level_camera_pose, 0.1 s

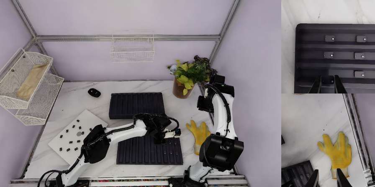R 347 692 459, 8 96 28, 96 0 -29, 27. L 143 853 347, 45 89 1, -1 2 -100, 17. Camera 905, 0 77 63, 100 0 0
R587673365508596528596500471027 L536713337545589501499502400017

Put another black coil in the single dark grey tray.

R587673365509596528596500471027 L536714337545589502499502400001
